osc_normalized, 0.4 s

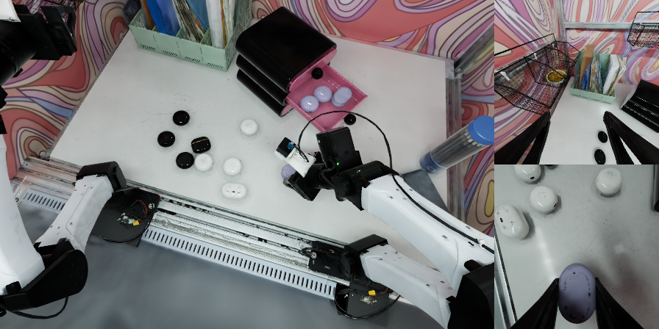R 174 -116 45, 19 51 -84, 93 -36 0, 41. L 198 362 387, 93 23 -27, 24 -97 0, 72. Camera -96 -66 696, 38 10 -92, 28 -96 0

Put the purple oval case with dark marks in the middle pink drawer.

[0.136, -0.031, 0.137, -0.087, 0.104, -0.429, 0.65, 0.000, 0.000, 0.000, 0.000, 0.000, 0.000, -0.50]
